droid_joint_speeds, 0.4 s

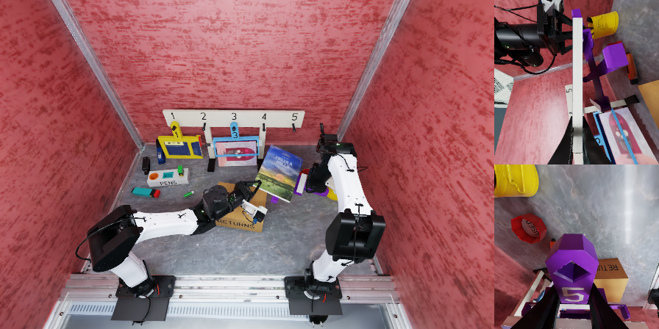R joints -6 94 93 -82 -9 106, 316 -310 207, 14 12 -98, -92 37 -8, 34. L joints -55 96 52 42 -5 103, 297 -103 250, 63 -77 -5, 15 18 -97, 11. Camera -125 -63 881, 63 0 -77, 1 -100 0

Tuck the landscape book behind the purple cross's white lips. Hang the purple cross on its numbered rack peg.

[0.00, 0.00, 0.00, 0.00, 0.00, 0.00, 1.00, 0.01, 0.11, 0.06, 0.03, 0.02, -0.03, 1.00]
